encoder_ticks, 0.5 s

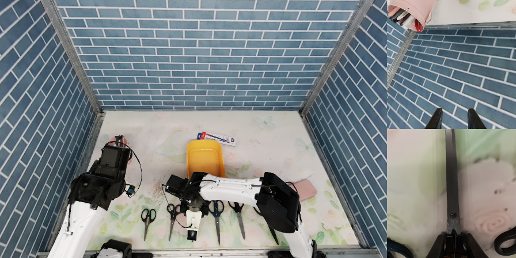R joints 65 122 90 -58 1 -110, 171 56 21, 0 0 -100, 9 100 0, 21. L joints -12 52 61 -66 -46 108, 218 382 264, 53 62 -59, -85 41 -33, 26. Camera -118 78 887, 64 -2 -77, -1 -100 2
2792,3439,3076,1390,2060,797,21,1911,2643,2743,1302,1528,3282,26

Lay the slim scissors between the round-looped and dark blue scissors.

2790,3436,3062,1392,2064,783,36,1911,2643,2743,1302,1528,3282,26
